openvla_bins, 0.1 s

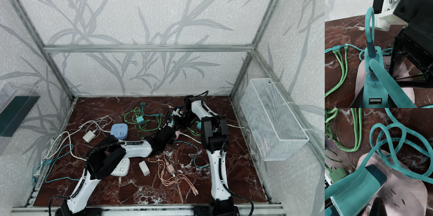R 71 131 1012, -57 63 53, 79 25 56, 0. L 36 132 992, 26 -30 92, 95 25 -19, 26. Camera 902, 0 -64 -77

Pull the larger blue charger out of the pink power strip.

129 130 129 127 129 127 0 128 128 128 128 128 128 32
